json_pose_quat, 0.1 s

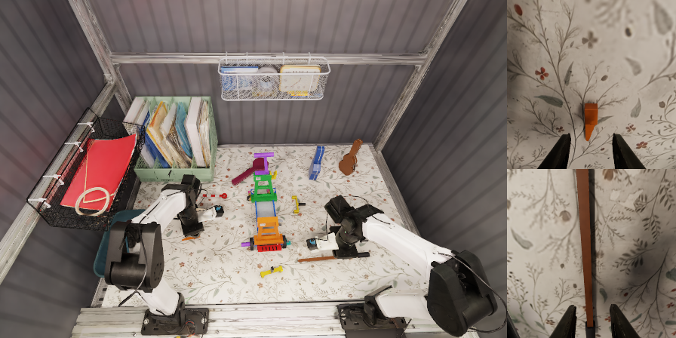R 190 -226 64, 0 1 -100, 100 4 0, 30. L 281 274 59, 0 0 -100, -94 -33 0, 37. Camera -107 67 894, 63 -1 -78, -2 -100 0
{"right": {"position": [0.190, -0.226, 0.064], "rotation": [0.001, -0.694, -0.720, -0.004], "gripper": 0.030}, "left": {"position": [0.281, 0.274, 0.059], "rotation": [0.001, -0.816, 0.578, 0.002], "gripper": 0.037}}

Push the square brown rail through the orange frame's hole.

{"right": {"position": [0.185, -0.226, 0.063], "rotation": [0.004, -0.690, -0.724, -0.003]}, "left": {"rotation": [0.000, -0.816, 0.578, 0.002], "gripper": 0.038}}
